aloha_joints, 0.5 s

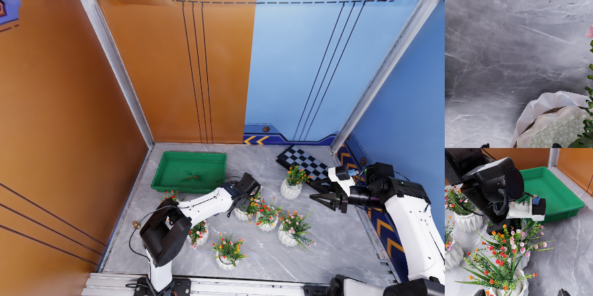R joints -15 76 74 -76 -69 -77, 262 -214 304, 32 88 -35, 94 -34 -1, 50. L joints -45 107 76 -35 -14 -17, 333 30 87, 44 -10 -89, -40 -91 -10, 42. Camera -65 74 852, 68 4 -73, 4 -100 -1
[-0.790, 1.864, 1.320, -0.613, -0.243, -0.300, 0.45, -0.263, 1.324, 1.292, -1.335, -1.210, -1.337, 0.52]

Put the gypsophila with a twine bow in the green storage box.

[-0.775, 1.880, 1.299, -0.606, -0.217, -0.283, 0.45, -0.263, 1.324, 1.292, -1.335, -1.210, -1.337, 0.52]
